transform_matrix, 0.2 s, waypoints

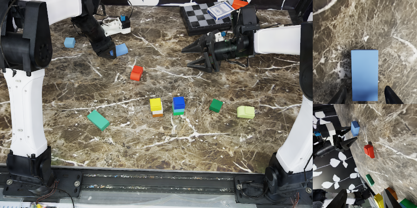R 370 -85 108, 14 88 -45, -31 -39 -87, 50. L 467 183 27, 15 -31 -94, -91 -42 -1, 54. Camera -152 -1 689, 52 2 -86, 3 -100 0
right matrix: 0.939 -0.314 0.138 0.370 -0.260 -0.389 0.884 -0.085 -0.224 -0.866 -0.447 0.108; gripper: 0.050
left matrix: 0.396 -0.907 0.147 0.467 -0.854 -0.422 -0.305 0.183 0.339 -0.005 -0.941 0.027; gripper: 0.054

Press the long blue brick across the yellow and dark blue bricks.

right matrix: 0.941 -0.306 0.142 0.370 -0.259 -0.385 0.886 -0.085 -0.217 -0.871 -0.441 0.107; gripper: 0.049
left matrix: 0.406 -0.901 0.154 0.468 -0.849 -0.434 -0.300 0.182 0.337 -0.009 -0.941 0.023; gripper: 0.055
